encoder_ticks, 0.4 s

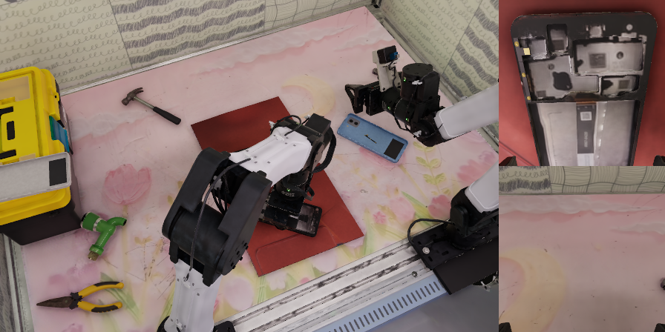R joints 1 89 24 43 0 1, 394 -297 95, 92 1 -39, 1 -100 -2, 91. L joints -57 112 78 -57 -1 -105, 193 9 41, -1 1 -100, 74 -67 -1, 90. Camera -122 236 837, 47 -21 -86, -40 -92 0
2059,3066,2318,2537,2046,2059,91,1398,3319,2938,1398,2032,858,90

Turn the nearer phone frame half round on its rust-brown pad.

2059,3066,2318,2537,2046,2059,91,1400,3347,2917,1445,2034,849,91
